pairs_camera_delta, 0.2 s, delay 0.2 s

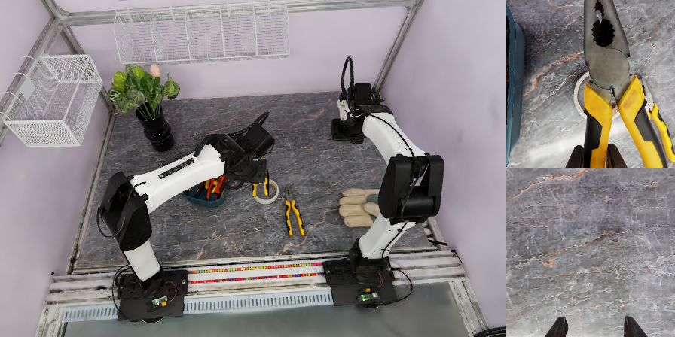R 295 -118 967, -2 6 100, 100 -5 2, 40. L 4 19 869, 22 20 96, 97 8 -24, 14. Camera 898, -1 -53 -85

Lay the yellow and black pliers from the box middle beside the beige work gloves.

R: rotation rx=-0.1 ry=+0.0 rz=+0.0 | L: position x=+115 y=+52 z=-4 rotation rx=-2.3 ry=-2.5 rz=-2.1 grip=-14
